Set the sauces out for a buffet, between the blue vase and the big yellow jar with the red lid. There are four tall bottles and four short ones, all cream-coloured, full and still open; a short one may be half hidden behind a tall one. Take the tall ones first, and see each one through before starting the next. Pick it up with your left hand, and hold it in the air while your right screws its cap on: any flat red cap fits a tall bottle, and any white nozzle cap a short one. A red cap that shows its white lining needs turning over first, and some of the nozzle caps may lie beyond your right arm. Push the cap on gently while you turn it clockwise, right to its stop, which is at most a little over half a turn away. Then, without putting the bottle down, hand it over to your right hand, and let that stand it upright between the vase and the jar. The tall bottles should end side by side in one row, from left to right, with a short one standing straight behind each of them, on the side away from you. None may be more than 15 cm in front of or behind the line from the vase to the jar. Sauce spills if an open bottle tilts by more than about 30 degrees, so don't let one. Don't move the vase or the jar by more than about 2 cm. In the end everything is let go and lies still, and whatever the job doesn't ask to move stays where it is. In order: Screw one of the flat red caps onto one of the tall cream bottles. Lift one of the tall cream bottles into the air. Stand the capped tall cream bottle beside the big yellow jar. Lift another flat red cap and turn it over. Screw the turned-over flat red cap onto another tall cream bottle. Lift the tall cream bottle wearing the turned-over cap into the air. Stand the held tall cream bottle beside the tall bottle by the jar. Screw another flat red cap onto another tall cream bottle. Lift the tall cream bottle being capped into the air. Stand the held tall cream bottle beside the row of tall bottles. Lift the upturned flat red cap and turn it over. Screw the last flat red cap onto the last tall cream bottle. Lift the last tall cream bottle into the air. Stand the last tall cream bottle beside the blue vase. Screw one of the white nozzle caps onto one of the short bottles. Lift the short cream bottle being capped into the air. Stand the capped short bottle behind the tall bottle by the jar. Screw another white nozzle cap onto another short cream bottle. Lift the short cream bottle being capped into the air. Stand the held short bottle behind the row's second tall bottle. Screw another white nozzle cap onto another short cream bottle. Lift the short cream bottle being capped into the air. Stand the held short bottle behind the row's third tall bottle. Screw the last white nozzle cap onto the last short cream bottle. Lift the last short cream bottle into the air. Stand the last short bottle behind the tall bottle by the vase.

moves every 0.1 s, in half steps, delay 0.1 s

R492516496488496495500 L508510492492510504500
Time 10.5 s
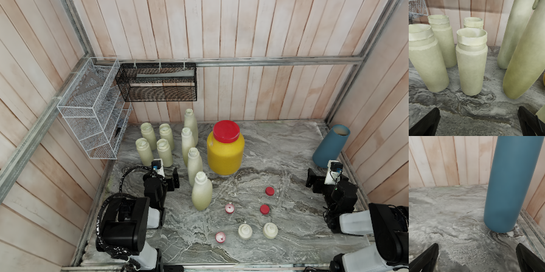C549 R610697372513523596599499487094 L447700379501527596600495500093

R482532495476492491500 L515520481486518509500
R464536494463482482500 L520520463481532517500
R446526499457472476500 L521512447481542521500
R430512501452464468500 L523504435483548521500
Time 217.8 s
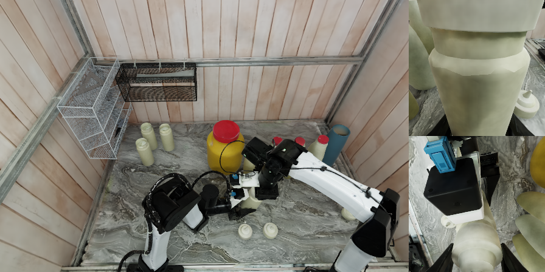C549 R538678339492599510526492596054 L536703341598515516515507401057

R502504502481674517490 L502482500508502496490
R504506504483674515490 L502494502
R506506504483676515490 L502494502
R504506504483676515490 L502496502
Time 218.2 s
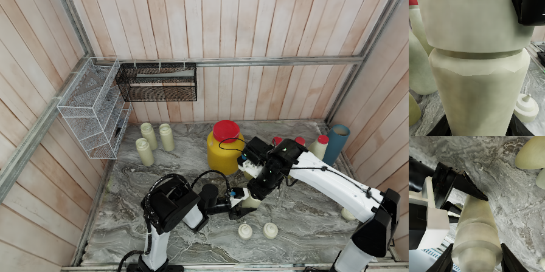C549 R537678339491599509588504548054 L537701341598513516515508401057

R506504506483676515490 L502496502
R506502506483676515490 L502496502
R506504508483676515490
R506504508483676515490
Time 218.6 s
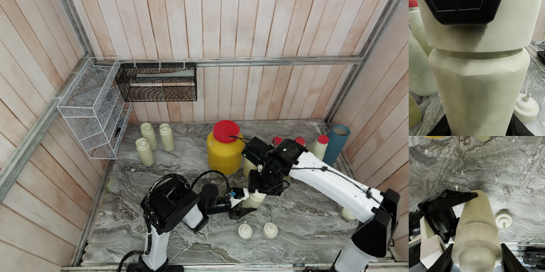C549 R537677338491599508595511471054 L537701340598513515514510401057

R506504510483678515490 L500498504
R505502512485684515490 L498498506
R500500500500500500490 L495496530504482498490
R500500500500500500490 L494494542508474498490
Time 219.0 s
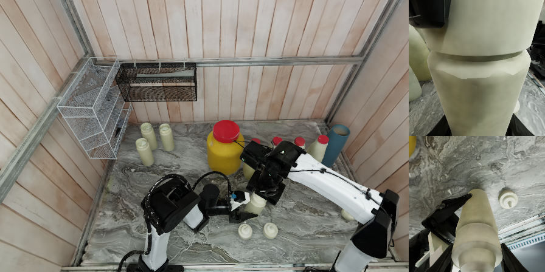C549 R537678333494600503582507443054 L538701334599513502502506400057

R500500506 L494494544508474498490
R500500500498508502490 L495496530502482498490
R502498500496512502490 L495498524500486498490
R502498498494514502490 L495498520500488498490
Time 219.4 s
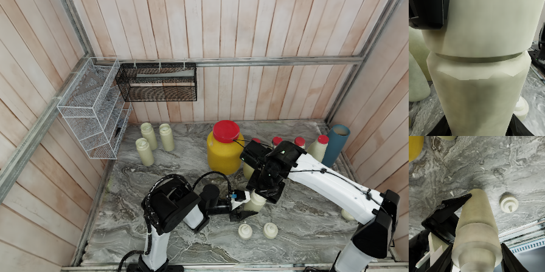C549 R537677335494600507586509449054 L538700338599512510508510401057

R502498496492516502490 L495500518498490498490
R502500494492516502490 L497500514498492500490
R502502492490518502490 L497502512496492500490
R502502490490518502490 L496504510496494500490
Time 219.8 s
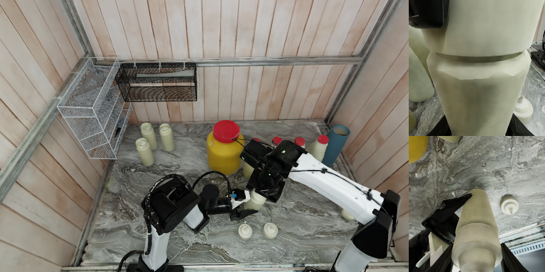C549 R537677335494599508586510451054 L538700338599512511510512401057

R502502490490518502490 L496504510496494500490
R502504490490520502490 L496504508496494500490
R502504490490520502490 L496504508496496500490
R502504490488520503490 L496504506496496500490
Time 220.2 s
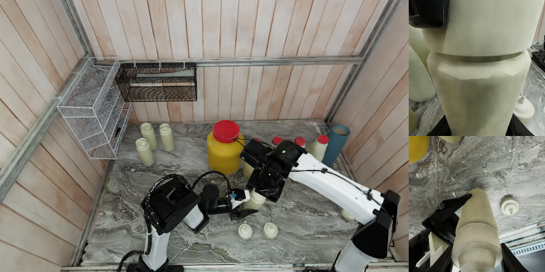C549 R537676336494599509587510451054 L538699339599511512511512401056

R502504490488520503490 L496504506496496500490
R498490494494522508490 L488552497481496515490
R494476496499522512490 L477600487465496530490
R494476496499522512516 L477598487465496530490
R496478498499522512516 L477596487465496530490
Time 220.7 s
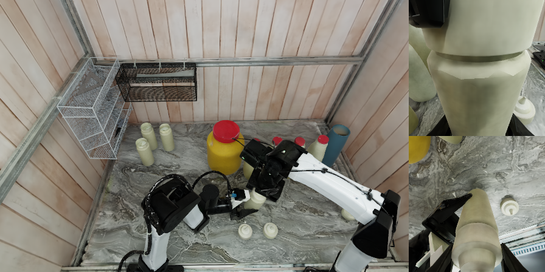C549 R537676336494599509587510452054 L538699339599511513511512401056

R496478498497522512515 L477596487465496530490
R498478490494512510500 L484596465469508530490
R501480482492508508500 L488598455469514530490
R501480480492506506500 L488600453469516532490
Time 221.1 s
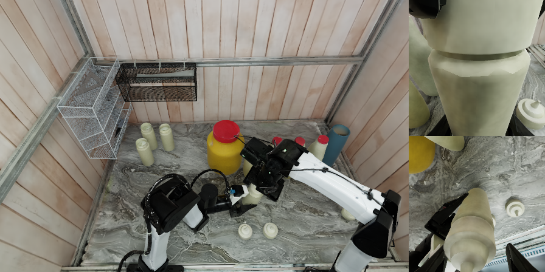C549 R536676338492599513582514445069 L537699344597510522521510403057

R505462474490496508524 L486588457471514525490
R509442470490486510524 L486572461475514517490
R495420486503452522513 L484550469476510509490
R486412511522422531500 L489516473482512499490
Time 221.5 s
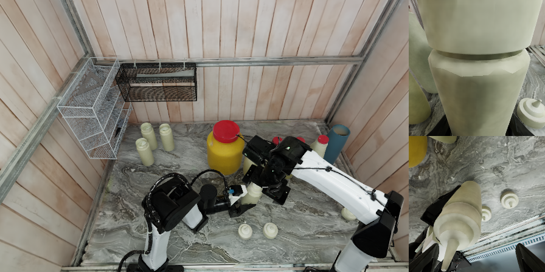C549 R537670334488599505584513447093 L534702345596513525525504403057

R491426524538398534500 L502482466496518490490
R498438532548386534500 L508474464502522490490
R496456536556380533500 L510490457502524496490
R490470539562376531500 L512506453500524502490
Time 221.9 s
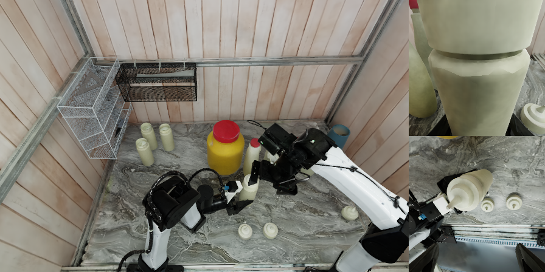C549 R538659334468595506594532493093 L533697348596505529529501404057

R484486541568374531500 L512516451500526508490
R478492545572374531500 L512522451500526510490
R476498545578376532500 L512524451499526512490
R474500547584378534500 L512524451499526512490
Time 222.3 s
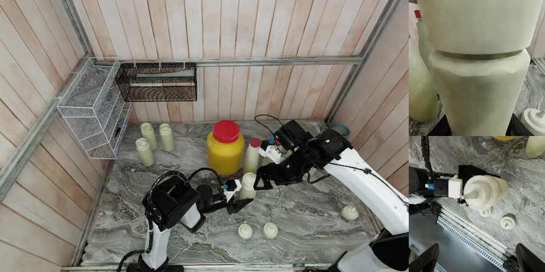C549 R539660336453588502577539550093 L533696348596503529529501404057

R474510543586380540500 L512526453499524512490
R472514543588382544500 L508522460498522510490
R464524550592390548500 L508516468498518506490
R455532556599396551500 L507508474498514504490
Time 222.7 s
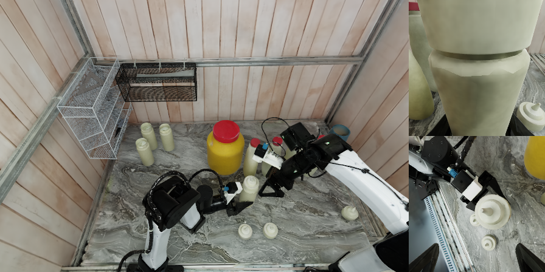C549 R538666338439579497533529590093 L533699345597507523523501403057

R454556544578422542500 L505502484498510502490
R455574532558446533500 L502500490
R461566522539468522500
R467552520529482517500
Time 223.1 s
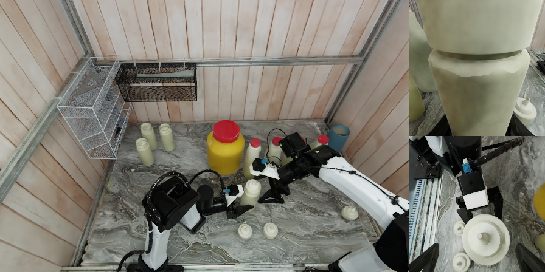C549 R535677339430571493503513599093 L534699342598508518518501402057

R471526521523488513500
R477514519517492511500
R481508519514494509500
R485508517512494507500
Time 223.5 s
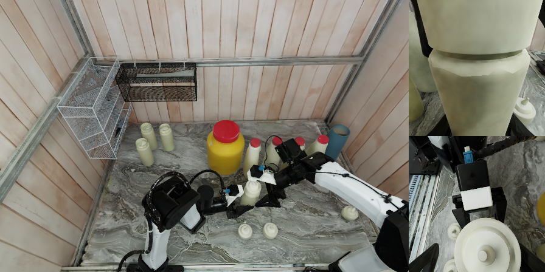C549 R533681339428569493498508600093 L534699342598508518518501402057

R487510515510494508500
R489510515510496506500
R489510515510496506500
R489510515510496506500 L500498504
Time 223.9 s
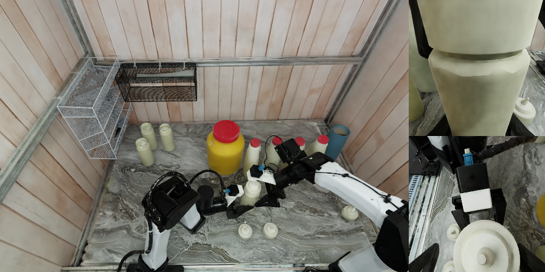C549 R533681339428569493498508600093 L534699342598508518518501402057

R491508512510496506500 L500498504
R493502512508496506500
R494498508506498504500
R496496506
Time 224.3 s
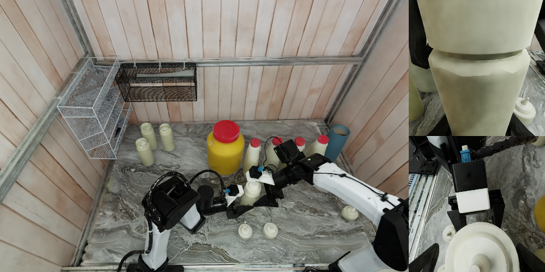C549 R532683341426567494495504600093 L534699342598508518518501402057

hold
hold
hold
hold
